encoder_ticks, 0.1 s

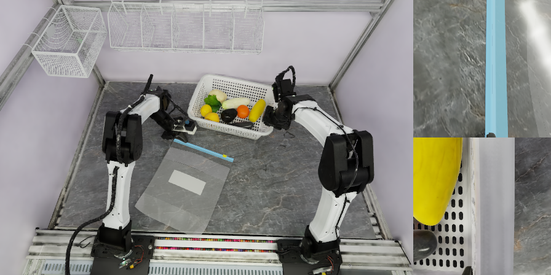R joints 11 114 89 -43 2 28, 461 -216 87, 39 5 -92, -26 -95 -16, 18. L joints -9 140 111 -68 37 103, 414 134 16, -21 -58 -78, -94 34 0, 3. Camera -87 29 845, 53 1 -85, 3 -100 0
2177,3347,3066,1560,2070,2363,18,1944,3637,3305,1271,2472,3220,3

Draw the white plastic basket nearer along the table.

2178,3351,3072,1550,2077,2354,0,1945,3640,3311,1266,2456,3224,0
